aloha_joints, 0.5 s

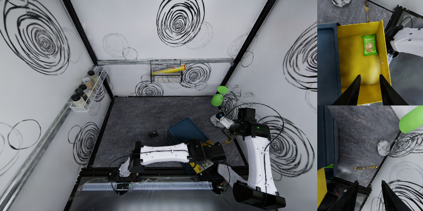R joints -15 56 74 -78 0 -53, 200 -356 270, 46 -12 -88, 52 -76 38, 51. L joints -89 117 122 -71 -10 -22, 45 -173 230, 19 -40 -90, -90 -44 1, 43. Camera -129 73 893, 65 -1 -76, -1 -100 0
[-1.553, 2.050, 2.134, -1.237, -0.174, -0.393, 0.46, -0.261, 0.977, 1.283, -1.369, -0.001, -0.930, 0.55]

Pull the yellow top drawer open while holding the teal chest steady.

[-1.555, 1.997, 2.059, -1.168, -0.206, -0.418, 0.46, -0.261, 0.977, 1.283, -1.369, -0.001, -0.930, 0.55]
